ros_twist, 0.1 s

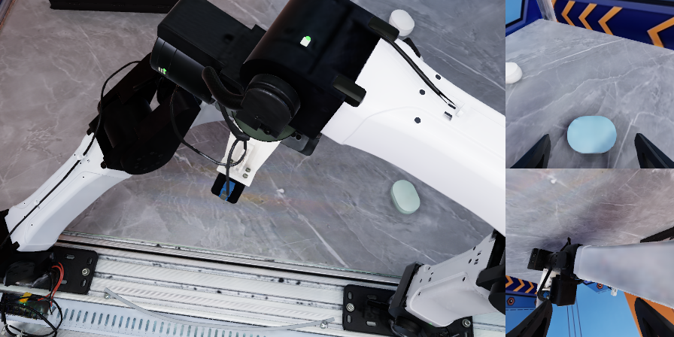R 192 -59 273, 57 1 -82, 29 93 21, 80. L 389 -270 55, 44 -76 -48, -87 -49 -3, 79. Camera -99 -70 701, 42 5 -91, 13 -99 0

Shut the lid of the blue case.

right_twist: {linear: {x: 0.000, y: 0.000, z: 0.000}, angular: {x: 0.00, y: 0.00, z: 0.00}}
right_gripper: {position: 0.080}
left_twist: {linear: {x: 0.000, y: 0.000, z: 0.000}, angular: {x: 0.00, y: 0.00, z: 0.00}}
left_gripper: {position: 0.080}
